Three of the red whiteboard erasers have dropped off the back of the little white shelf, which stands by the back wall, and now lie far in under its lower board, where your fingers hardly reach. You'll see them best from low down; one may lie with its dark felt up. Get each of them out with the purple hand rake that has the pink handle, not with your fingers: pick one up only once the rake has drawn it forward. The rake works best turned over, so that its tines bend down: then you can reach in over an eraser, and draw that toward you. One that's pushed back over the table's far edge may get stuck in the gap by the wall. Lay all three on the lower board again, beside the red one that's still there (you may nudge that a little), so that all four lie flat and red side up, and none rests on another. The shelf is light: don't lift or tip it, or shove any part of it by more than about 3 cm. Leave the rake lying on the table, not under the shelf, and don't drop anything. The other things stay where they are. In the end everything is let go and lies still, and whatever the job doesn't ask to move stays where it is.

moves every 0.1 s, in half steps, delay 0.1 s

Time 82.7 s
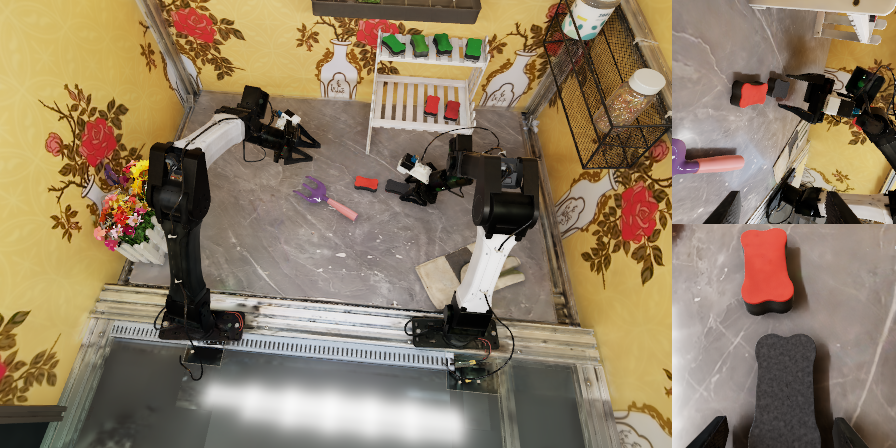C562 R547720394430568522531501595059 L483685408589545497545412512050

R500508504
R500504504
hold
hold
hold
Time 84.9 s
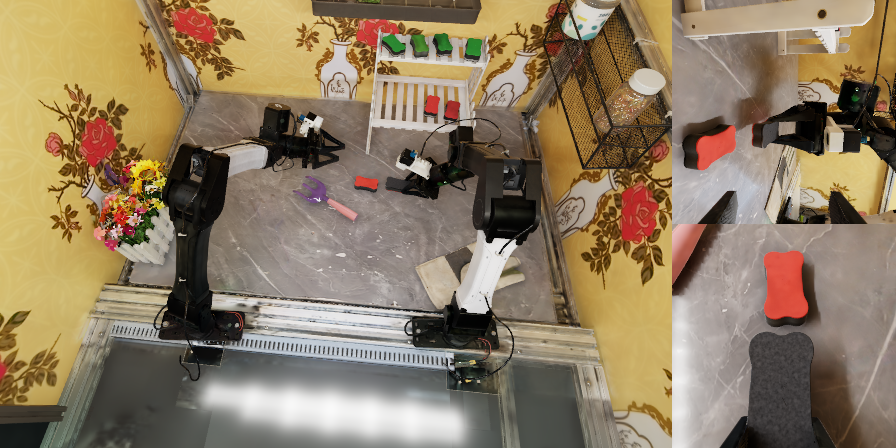C562 R546711392431570516522500597031 L503689411597525505525403494055

R473414473523466505500 L555484459520506465500
R473418473521468506500 L550480450520508465500
R477426477519474506500 L543488436514508468500
R479432480519476506500 L536496429511510472500
R484442486517482506500 L525504439506508479500
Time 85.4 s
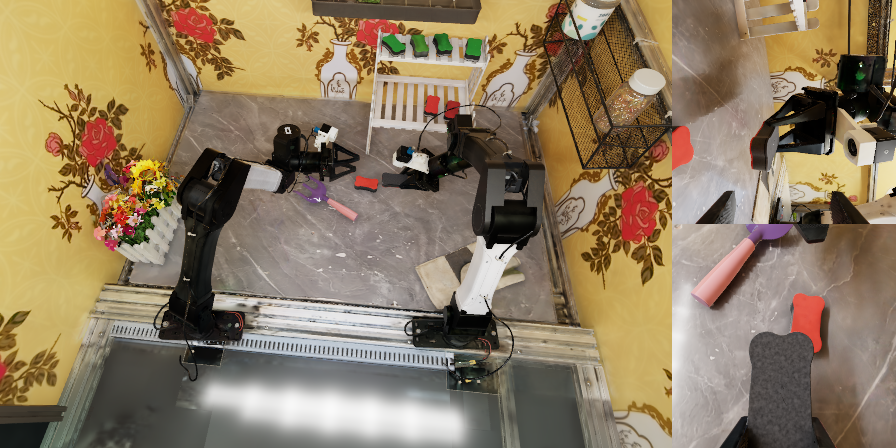C562 R543702390429569510506491599031 L512690400600509501509401487056

R487448492515488504500 L516508452504506485500
R489454495513492504500 L509502473505504489500
R492458497511494505500 L502500486503500494500
R494462497509496505500 L501502494
R494464497509496505500 L501506494
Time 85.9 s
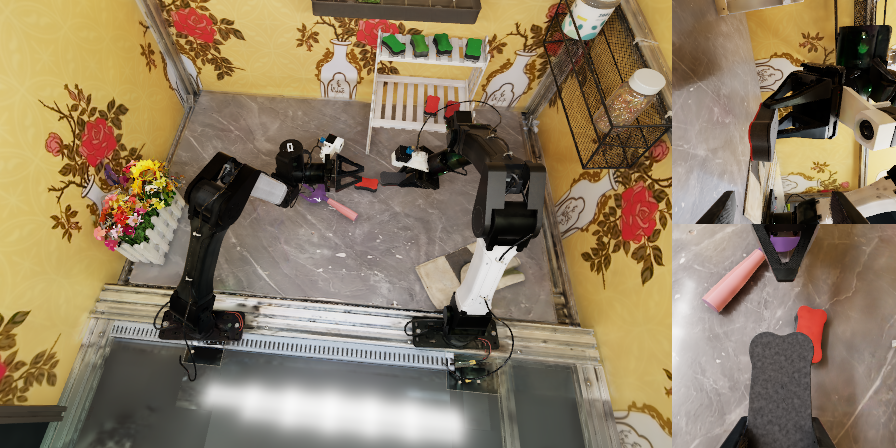C562 R542699390428569509502488599031 L514690395600503498503401486056

R494466497509496505500 L501506494
R494466497509496505500 L501508494
R494468497509496505500 L501508496
R496478499507498505500 L502508498
R498492498 L500506500
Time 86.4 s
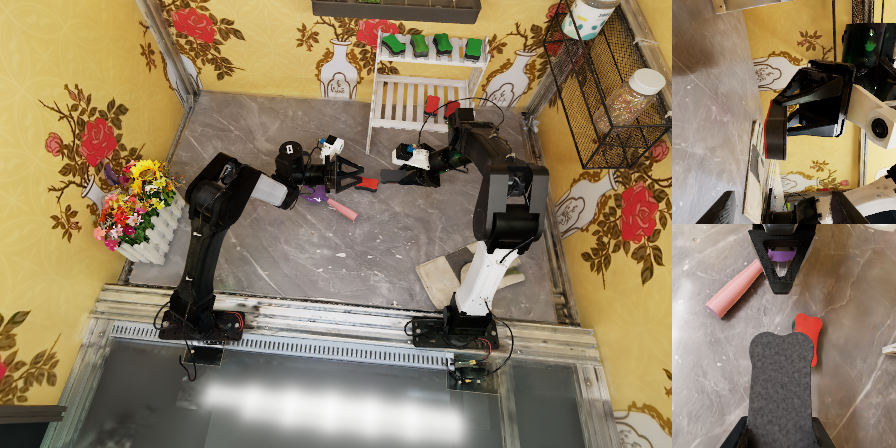C562 R541695389427567511501484599031 L514691394600502498502401485056

hold
R502506500
R502506500
R502506500
R502506500
R502506500
R502506500
R502506500
R502506498
R502506498
R500506498
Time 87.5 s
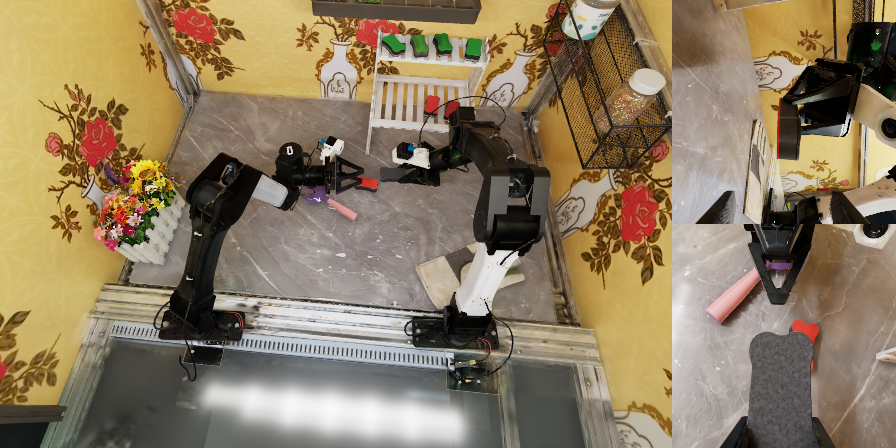C562 R541695389426567511500484599031 L514691393600502498502401485056

hold
hold
L527504507498498502500
L554508514497496504500
L574504513498498502496
L580494510
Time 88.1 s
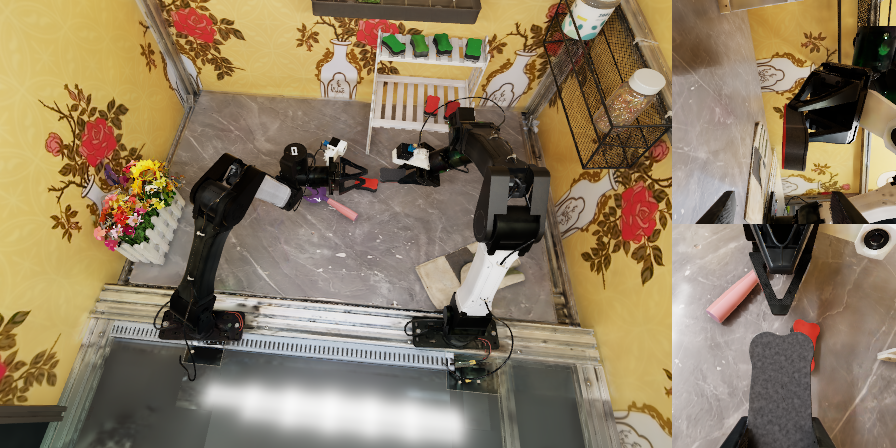C562 R541695389426567511500484599031 L520693394600503498503401487056

L563486504504502500491
L549484504506502497493
L529486507506502497500
L515490506
L507490507
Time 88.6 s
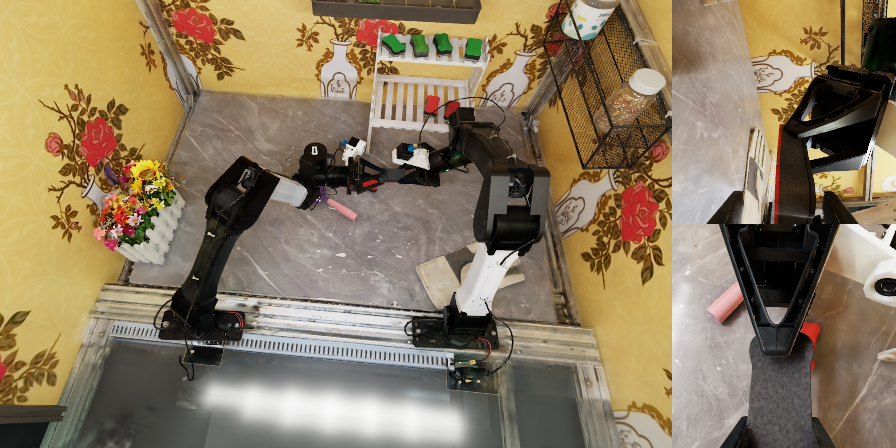C562 R541695389426567511500484599031 L529692393600503496502401486047

L505488507
L505488505
L505488505
L505490505
L502492504
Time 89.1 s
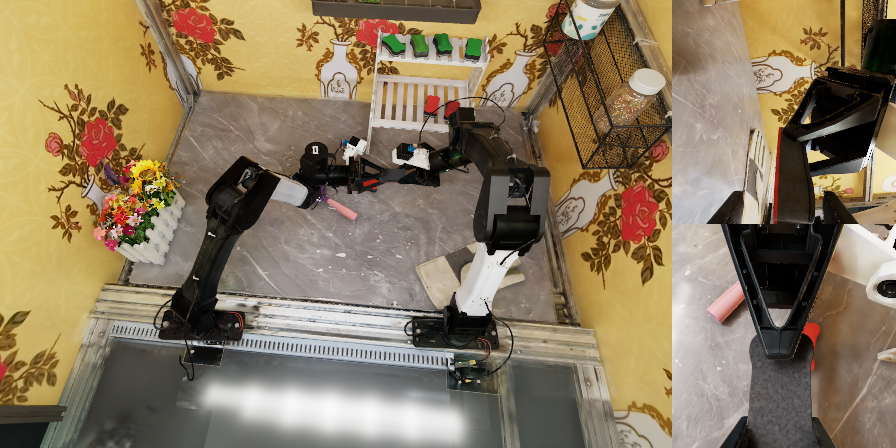C562 R541695389426567511500484599031 L530691394600502496502401485047

L502496502
hold
hold
hold
hold
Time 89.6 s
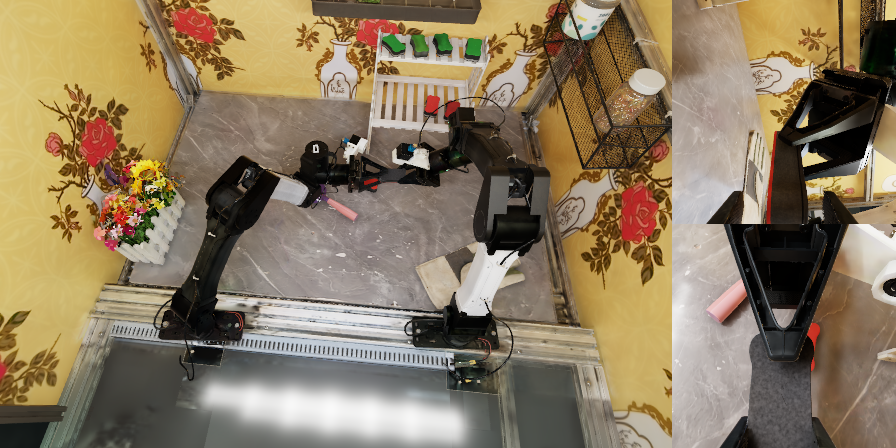C562 R541695389426567511500484599031 L530691394600502496502401484047

L500498500500500500463
L500500500500500500463
L500500500500500500480
hold
hold
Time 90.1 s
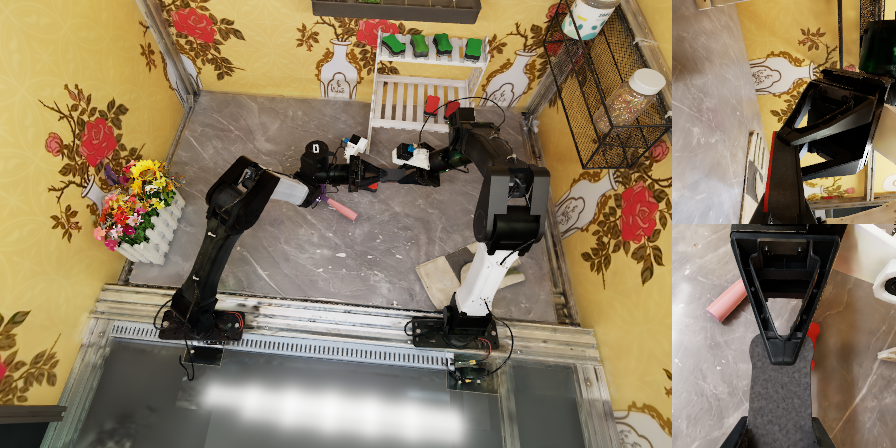C562 R541695389426567511500484599031 L530691394600502496502401484013

hold
R500500500498500500540
R500500500498500500540
R500500500498500500537
R500498500500500500515
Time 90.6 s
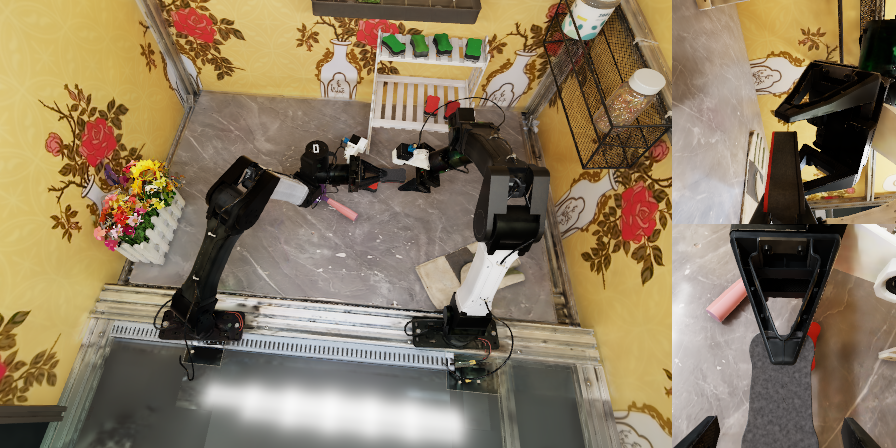C562 R541695389426567511500484599076 L530691394600502496502401484013

R500496500500500500508
R500496500
hold
hold
R500496502 L500500498548500500500
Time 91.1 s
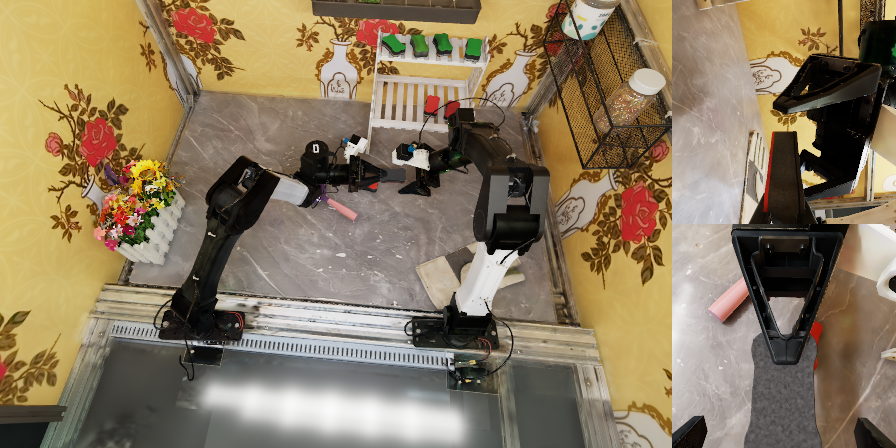C562 R541696389426567511500485599084 L530691394600502496502401484013

R500496502 L498500498597500498500
R500496502 L498500498637502497500
R500496502 L498500498655502499500
R500496502 L500500498665502498500
R500496502 L500500498671502497500
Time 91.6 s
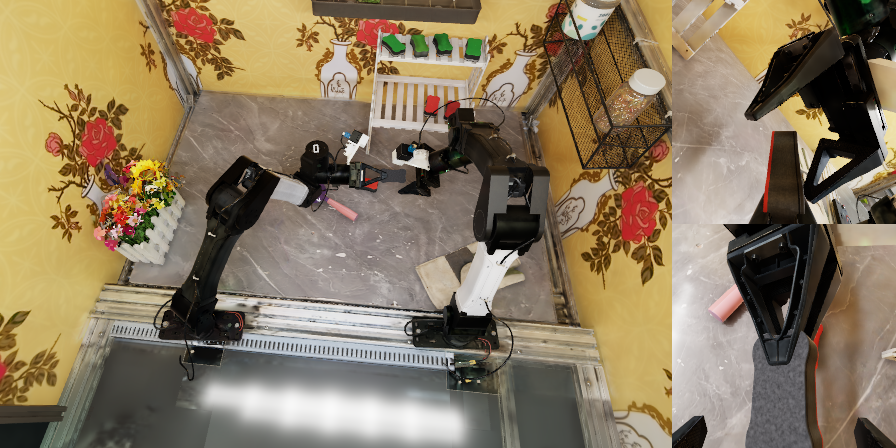C562 R541695389426567510500485599084 L530689393600504497500433426013

R500496502 L498500498673502497500
L498498498675502497500
L500500498675502499500
L500498498677502498500
L500498498675502499500
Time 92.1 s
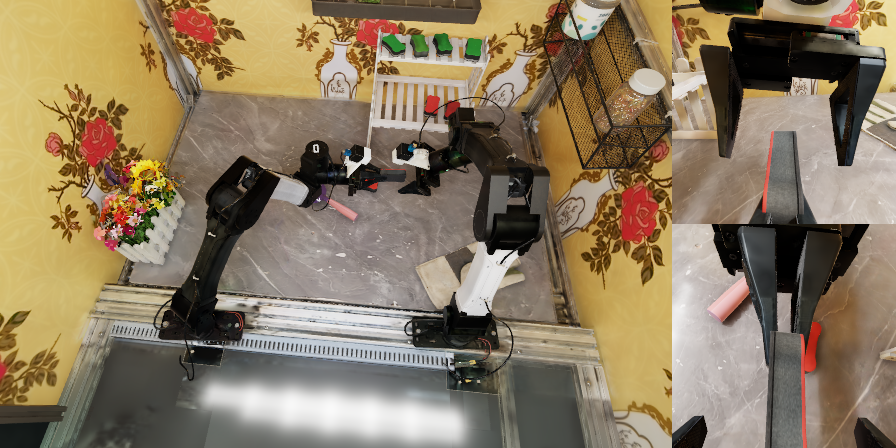C562 R541695389426567511500485599084 L530690390600504499498528404013

L498498498675502497500
L498498498669502497500
L500498498665502498500
L500498498647502498500
L498498498631502498500
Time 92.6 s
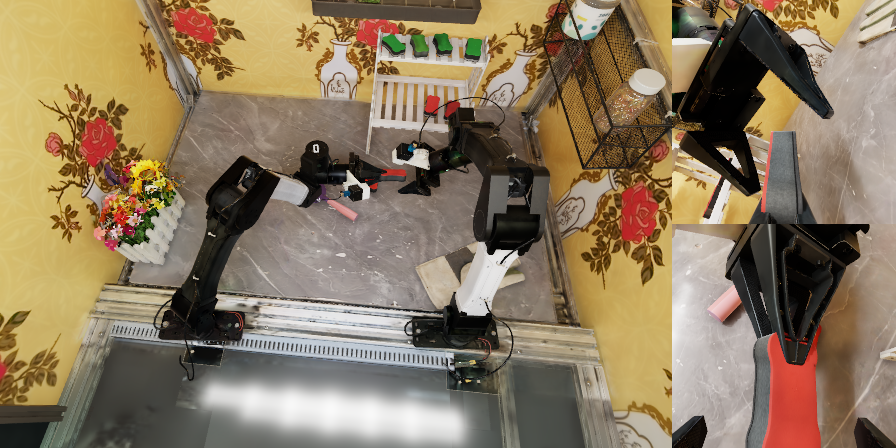C562 R541695389426567511500485599084 L530693388600503501497596471013

L500498498597502498500
L500498498570502499500
L500498498542502499500
L498498498524500499500
L500498498514500500500
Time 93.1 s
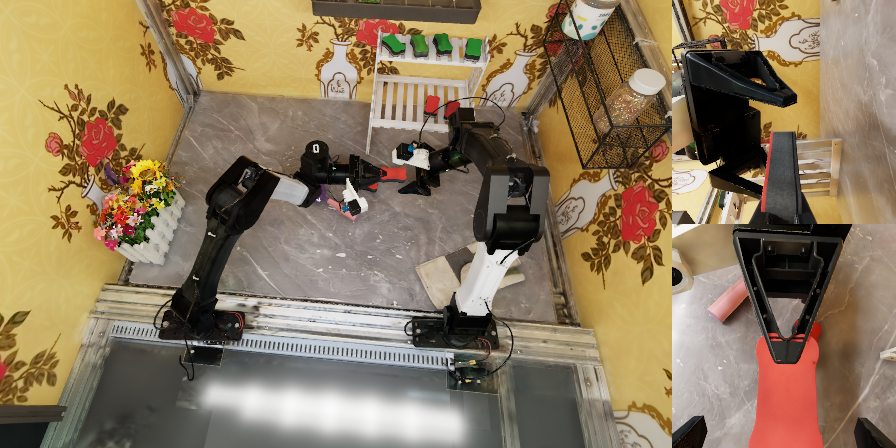C562 R541695389426567511500485599084 L530694389600502501498599513013

L500498498508500499500
hold
hold
hold
hold
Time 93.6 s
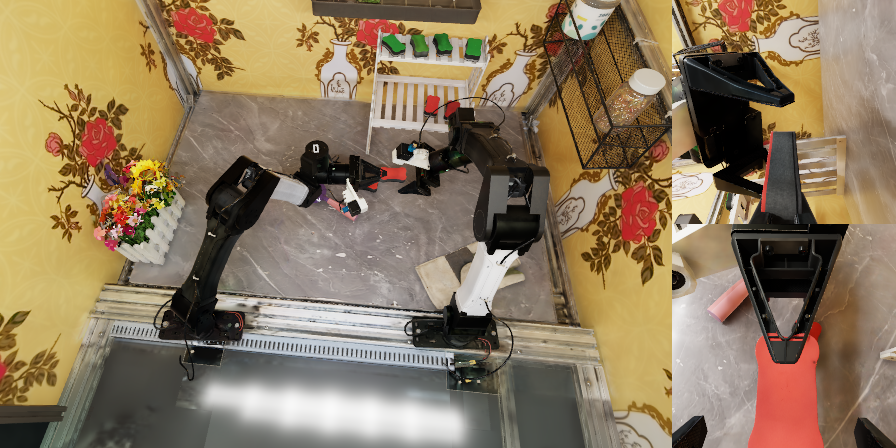C562 R541695389426567511500485599084 L530694389600502501498599516013

hold
R498500502500500500486
R499500504500500500486
R497500506500500500478
R497502504500500500485
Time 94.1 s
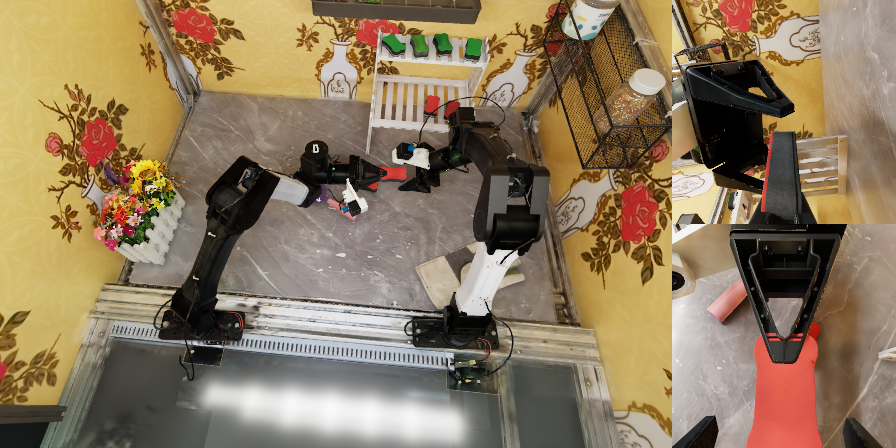C562 R541695390426567511500484599064 L530694389600502501498599517013

R496506502498500500463
R496508500498500500470
R496508500498500500484
R496508500
R496508500
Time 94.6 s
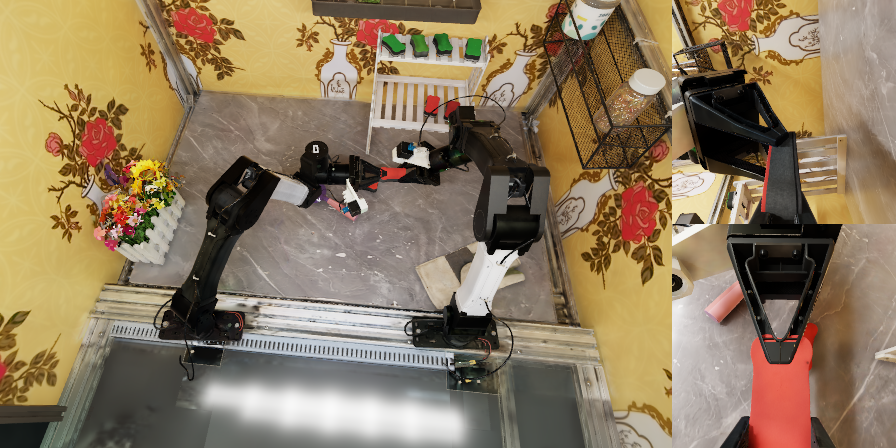C562 R541694390426567511500484599031 L530694389600502501498599516013

R496508500
R498506500498500500507 L500500498500502500538
R498508500 L500500498500502500538
R498508498 L498500500500502500522
R500506500
R500506500
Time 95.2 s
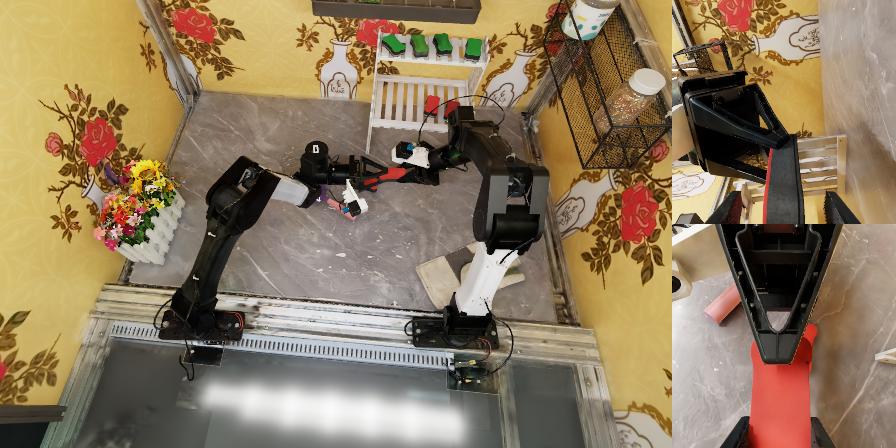C562 R540695390426567511500484599031 L530694389600502501498599516049

hold
L475494493500504498500
L450488488502508498500
R504502503498504496500 L419480500493502495500
R509506507495510495500 L398458525487490492500
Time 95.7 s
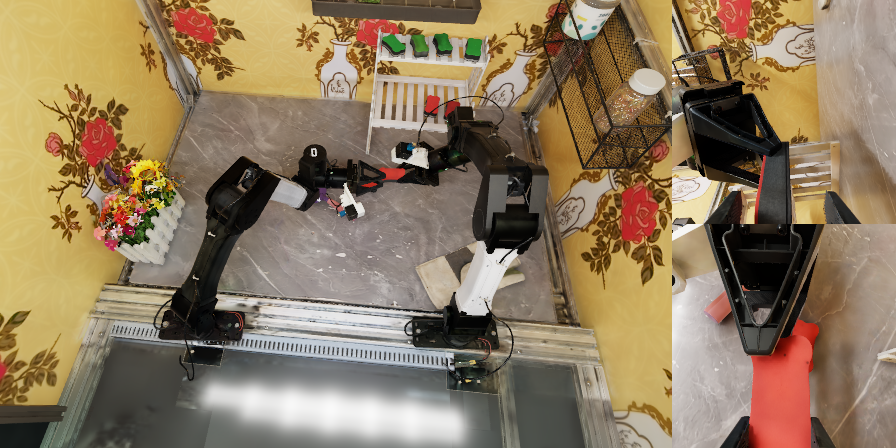C562 R540695390426567511501485599031 L525698386600504498496599513049

R515498520491524491500 L389414550482480484500
R522492532486536486500 L392388560477474479500
R527464553488554483500 L402378554477476477500
R531436573494568481500 L407384548477476477500
R533412589498582484500 L426412535482482482500
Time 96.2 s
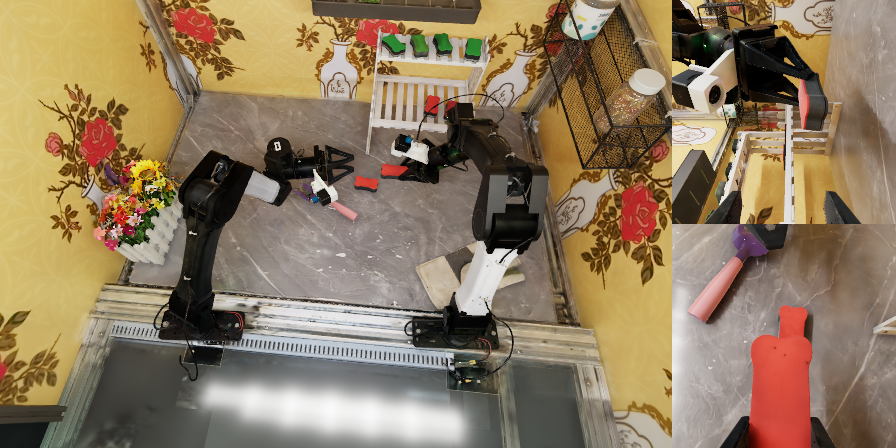C562 R543694395434573518521495598031 L505685396599496514504600499049

R534394597504590485500 L443434525486486486500
R530388599507596493500 L467456514493492491500
R528392599510600497500 L481470506495494495500
R526406598510602503500 L488472503500496496500
R524414598513604506500 L489472505
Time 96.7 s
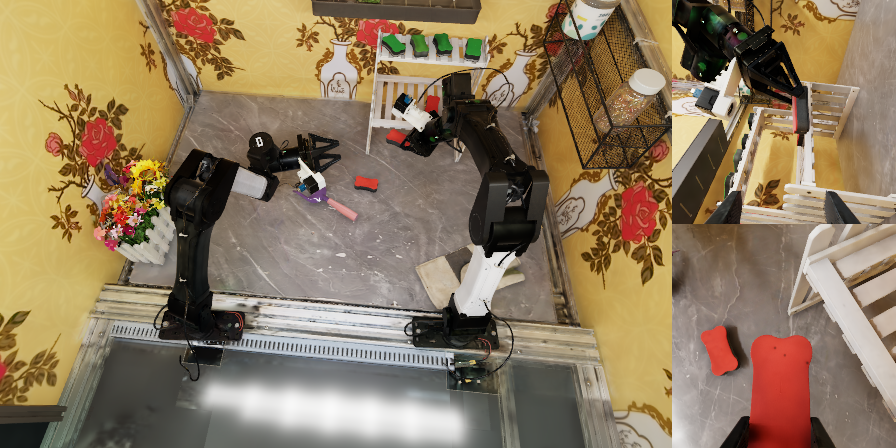C562 R543680410456577546567494574031 L499680398598493518509599492049

R520430600516604512500 L489470505503496496500
R515448605518604516500 L489470505503496496500
R500482603516596516500 L491474505503496496500
R486500598516588516500 L493484505
R480508583518572514500 L497496504
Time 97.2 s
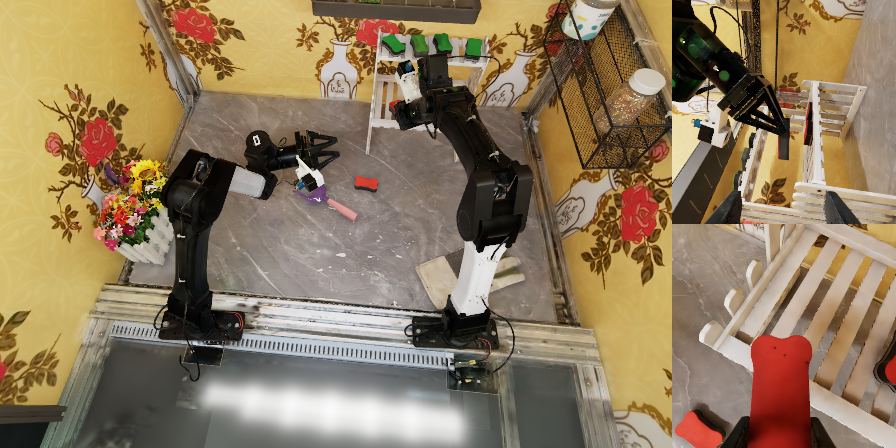C562 R538677426481574564596499529031 L498676399598490519511599494049

R480506571519560510500 L499504504
R490496554519542506500 L500504502
R495486543518530502500 L500504502
R504474534518520502500
R508468529518514500500
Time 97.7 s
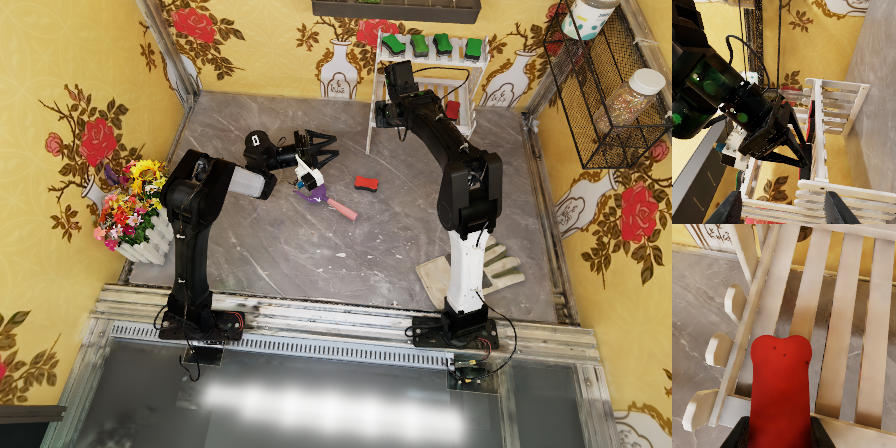C562 R531684432493574567600502508031 L498676399598490520511599494049

R509466527516510500500
R511466527516508498500
R509468525516508498500
R511470523514508496500
R508476519512506497500
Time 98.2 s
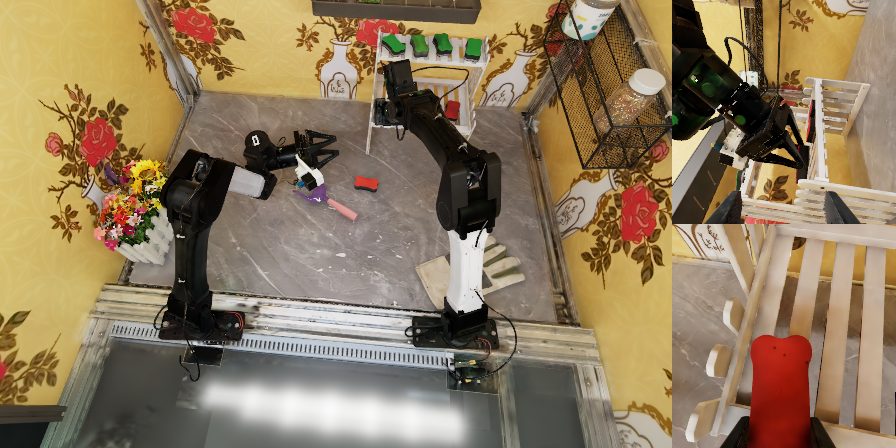C562 R532682434495572570600502505031 L498676399597490520511599494049

R506482515510504499500
R503492508
hold
hold
R501504496
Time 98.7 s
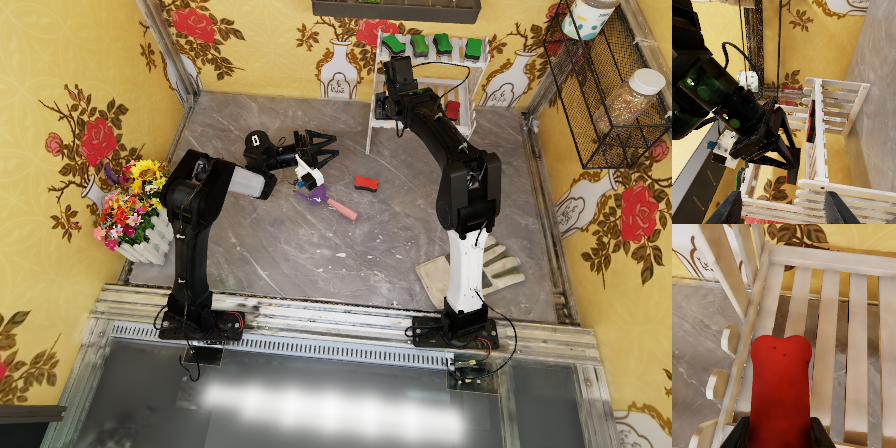C562 R532679437496568573600501504031 L498676399597490520511599494049

R501506496
R501506496
R501506496
R501506496
R501504496
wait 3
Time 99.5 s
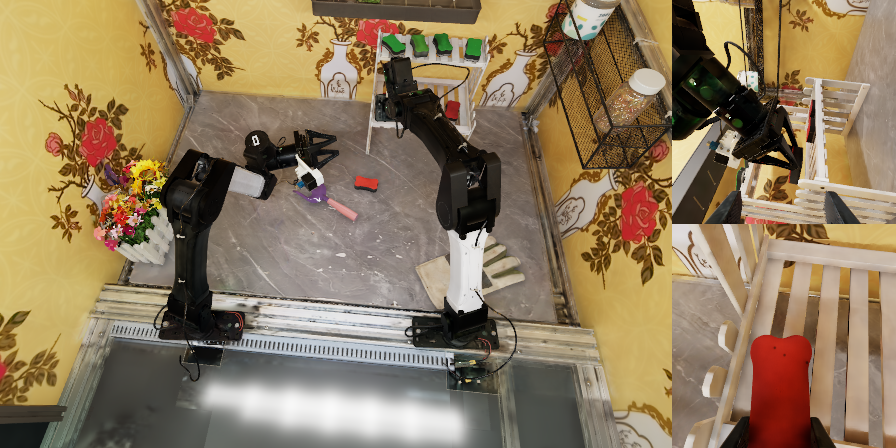C562 R532680436497569573600501504031 L498676399597490520511599494049

R500496498
R499498526502496502500
R500500552506494501500
R501514558506496501500
R508536551
R509548525498498498500
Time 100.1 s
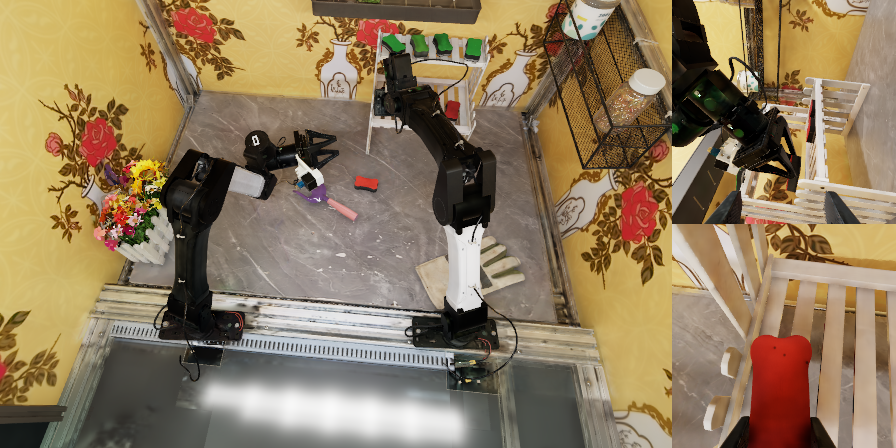C562 R532682442495567574600502504031 L498676399597490520511599494049

R503546512496498497500
R499526506
R499520504
R499518504
R499516504
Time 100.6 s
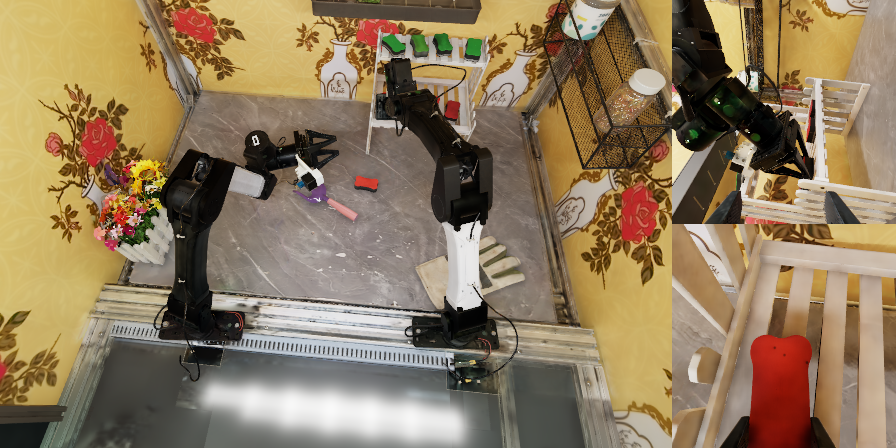C562 R533686443496568573600502504031 L498676399597490520511599494049

R499516504
R499516504
R499516504
R498514502
R500508500
hold
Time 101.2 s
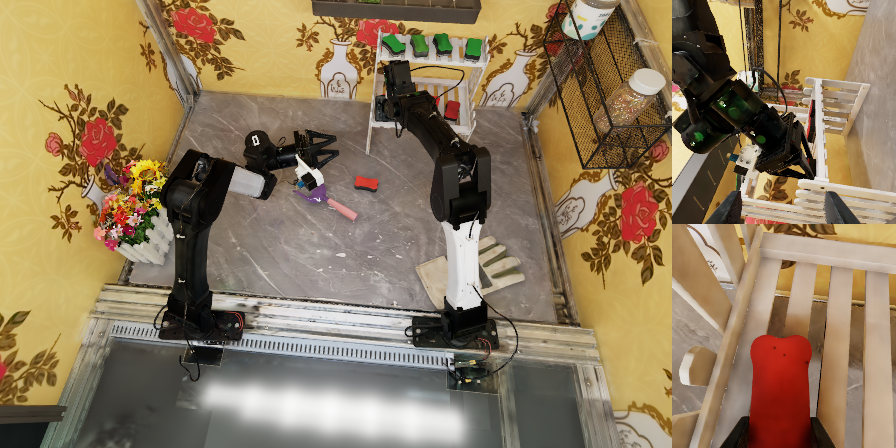C562 R533688443496569572600501505031 L498676399597490520511599494049

hold
R498496500
R500494500
R500496500
R500496500
R500496500
R498496500
R500496500
R500496500
R500496500502500502521
R500496500502500502521
R500496500502500502513
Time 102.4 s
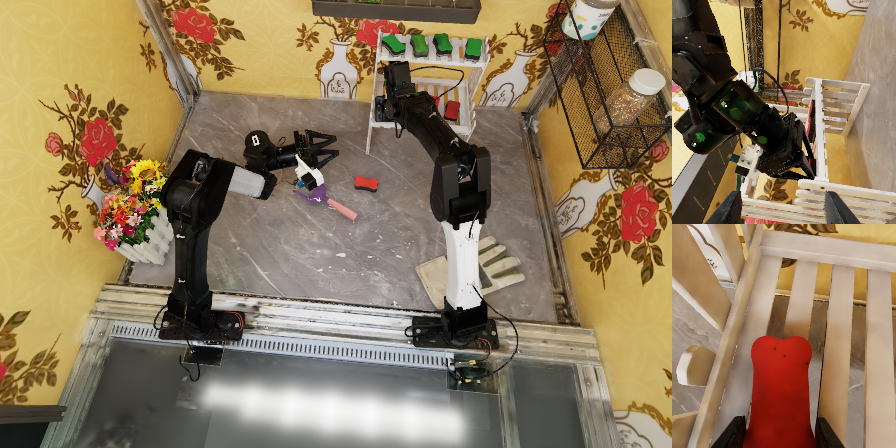C562 R533689444496569572600501505050 L498676399597490520511599494049

R500494500
R500492500
R500494498
R493476479494490497500
R487458459485480496500
